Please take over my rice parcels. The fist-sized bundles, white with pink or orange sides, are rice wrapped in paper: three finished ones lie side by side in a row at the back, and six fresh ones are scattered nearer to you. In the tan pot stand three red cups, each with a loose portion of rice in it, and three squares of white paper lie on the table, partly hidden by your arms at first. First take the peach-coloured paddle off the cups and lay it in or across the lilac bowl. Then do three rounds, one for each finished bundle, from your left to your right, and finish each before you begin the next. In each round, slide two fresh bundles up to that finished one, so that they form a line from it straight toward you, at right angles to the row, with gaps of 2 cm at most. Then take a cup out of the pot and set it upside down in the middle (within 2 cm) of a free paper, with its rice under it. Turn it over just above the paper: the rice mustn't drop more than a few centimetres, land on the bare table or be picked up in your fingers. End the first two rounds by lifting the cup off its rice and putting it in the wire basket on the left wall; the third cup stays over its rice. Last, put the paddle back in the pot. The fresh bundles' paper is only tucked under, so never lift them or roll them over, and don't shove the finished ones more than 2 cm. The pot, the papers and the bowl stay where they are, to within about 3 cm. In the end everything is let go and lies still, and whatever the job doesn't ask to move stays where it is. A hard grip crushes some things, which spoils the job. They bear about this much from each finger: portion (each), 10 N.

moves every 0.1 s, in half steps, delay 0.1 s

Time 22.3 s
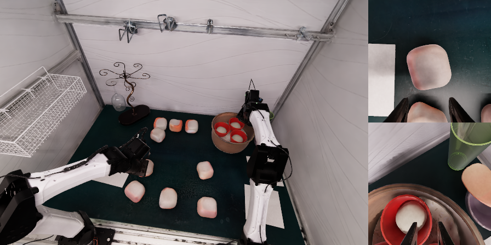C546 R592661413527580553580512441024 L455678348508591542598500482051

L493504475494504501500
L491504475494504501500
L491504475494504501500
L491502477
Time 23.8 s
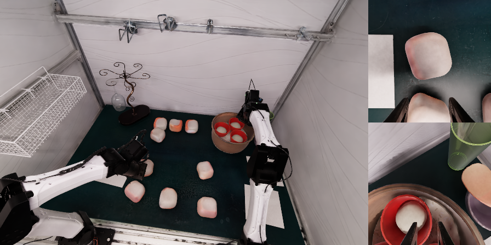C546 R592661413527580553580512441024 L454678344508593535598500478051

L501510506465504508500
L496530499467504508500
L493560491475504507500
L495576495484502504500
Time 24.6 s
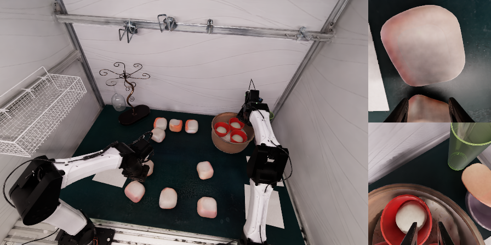C546 R592661413527580553580512441024 L454690343504599516597501475051

L516524561509494495500
L520512582515492494500
L529498601523490493500
L528492593523492493500
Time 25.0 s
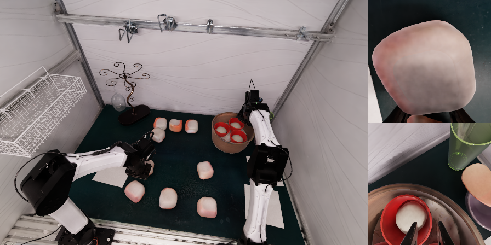C546 R592661413527580553580512441024 L456694350504598518597500478051

L526490600527490493500
L521492606530488494500
L519492604530488496500
L517492607530488496500
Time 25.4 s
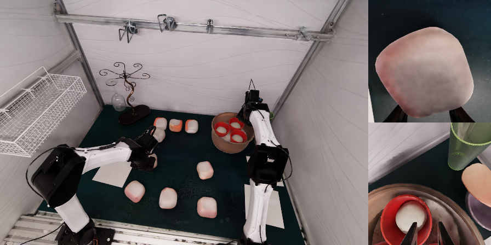C546 R592661413527580553580512441024 L460694361506596527598499480051

L512490599528490497500
L510490594528490497500
L506492580524490497500
L505492570522492497500
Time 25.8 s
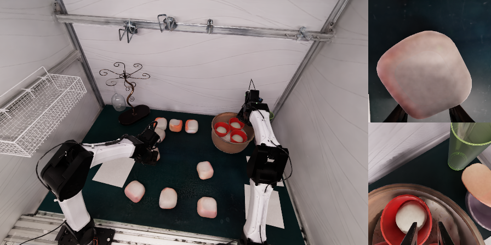C546 R592661413527580553580512441024 L462694370507593535598499483051

L502492566518492500500
L502492564518492500500
L501494560518492500500
L501494556516492498500
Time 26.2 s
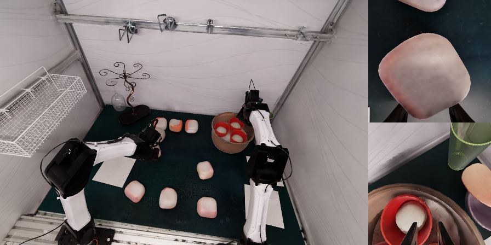C546 R592661413527580553580512441024 L463694374507592539599499484051

L498496549514494498500
L498494551514494498500
L498496551514494500500
L498496549512494501500
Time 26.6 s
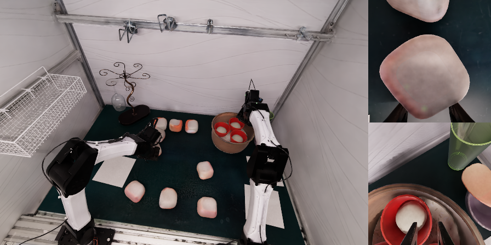C546 R592661413527580553580512441024 L464694376508591541599499484051

L497496545512494501500
L497496539510494501500
L496496535510494501500
L496496535510494501500
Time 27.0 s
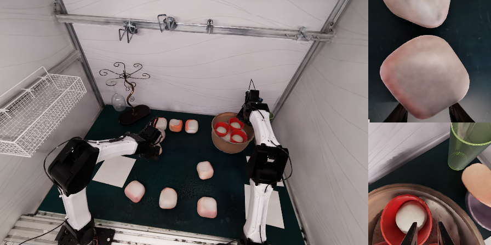C546 R592661413527580553580512441024 L464694378507591542599499485051

L496498533510494501500
L495498529508494499500
L494498519506496499500
L495498511
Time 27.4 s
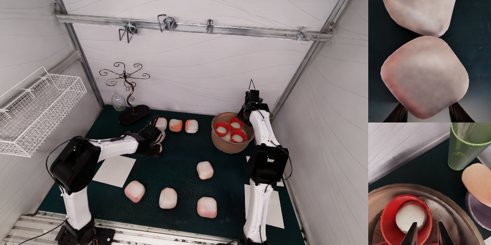C546 R592661413527580553580512441024 L464693381507589545599499486051

L497498506
L499498504
L499498504
hold
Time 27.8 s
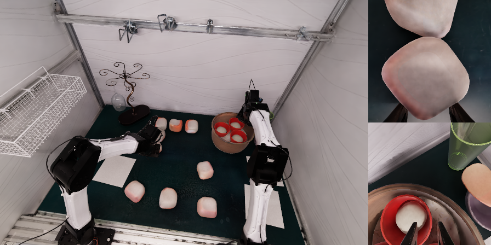C546 R592661413527580553580512441024 L463693382507589546599499487051

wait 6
R498510500 L499492490
R498522502 L498482482
R497538504 L496456468
R497550506 L494430454
R497536508 L494424452
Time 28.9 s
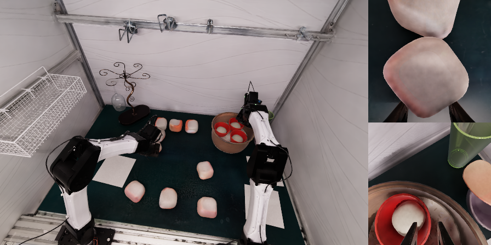C546 R592667412527582551580511440024 L462691381505588547599500488051

R498524512 L497416446498502496500
R500518516508500499500 L503418441493504495500
R502522516506500499500 L504416433491506493500
R501518510 L505438443491506493500
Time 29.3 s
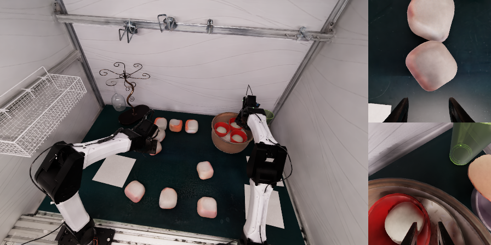C546 R592670414527581552580512441024 L461677378506587550599499489051

R501520510 L508438435490508487500
R503526508 L511440428488508481500
R503530506 L515436422487510477500
R502530504 L515442430489510479500
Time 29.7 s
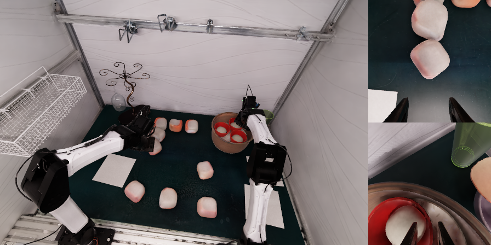C546 R592671415527580553580513441024 L460668373511586550599494489051

R500526502 L518448435490510481500
R500520502 L519460439488510483500
R500516502 L519466441488512483500
R500516502 L515468444490510485500
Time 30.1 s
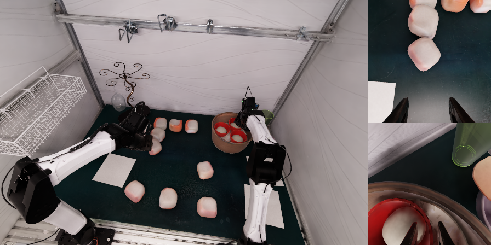C546 R592672415527580553580513441024 L461661369518585549598487487051

R500516500 L516470448490510485500
R498514500 L516472452490510487500
R500510500 L517480456491510489500
L515480458493508489540
